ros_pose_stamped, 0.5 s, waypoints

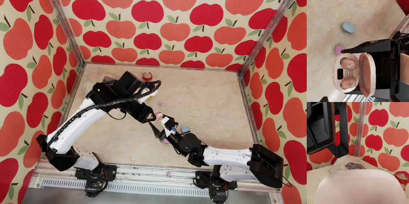R 187 18 256, 68 73 11, 72 -69 12, 59. L 174 51 320, 11 -61 -78, -66 -63 41, 63. Camera -182 24 974, 54 1 -84, 6 -100 2
right_pose: {position: {x: 0.1871, y: 0.0184, z: 0.2557}, orientation: {x: -0.592, y: -0.303, z: -0.702, w: 0.254}}
right_gripper: {position: 0.0587}
left_pose: {position: {x: 0.1739, y: 0.0512, z: 0.3196}, orientation: {x: 0.889, y: -0.318, z: 0.163, w: 0.286}}
left_gripper: {position: 0.0627}

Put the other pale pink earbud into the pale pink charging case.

right_pose: {position: {x: 0.1882, y: 0.0173, z: 0.2567}, orientation: {x: -0.591, y: -0.304, z: -0.704, w: 0.248}}
right_gripper: {position: 0.0444}
left_pose: {position: {x: 0.1741, y: 0.0494, z: 0.3212}, orientation: {x: 0.887, y: -0.317, z: 0.164, w: 0.292}}
left_gripper: {position: 0.0638}
